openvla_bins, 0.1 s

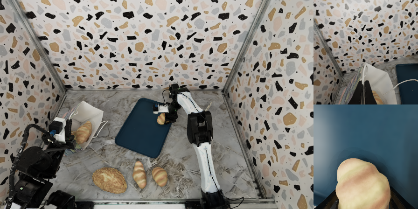R 55 83 1052, -38 59 71, -5 -78 63, 73. L -340 71 652, 7 -78 62, 96 23 17, 3. Camera 879, 1 -65 -76

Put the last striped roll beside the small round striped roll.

128 128 128 128 128 128 186 128 128 128 128 128 128 0
